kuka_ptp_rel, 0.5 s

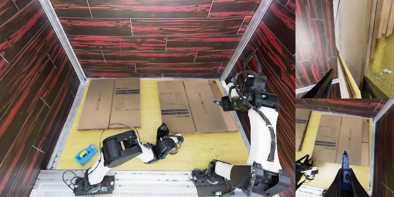R joints -21 69 83 -71 -15 -21, 275 -357 290, 57 6 -82, 9 -100 0, 18. L joints -72 123 52 43 -55 65, 273 -81 54, 93 -23 -27, -28 3 -96, 56. Camera -120 35 874, 61 -3 -79, -6 -100 -1

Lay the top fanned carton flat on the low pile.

R: GRIP(0.0)
L: PTP_REL {A1 -1.27, A2 7.58, A3 -2.24, A4 25.16, A5 -3.90, A6 14.59}
L: GRIP(3.2)
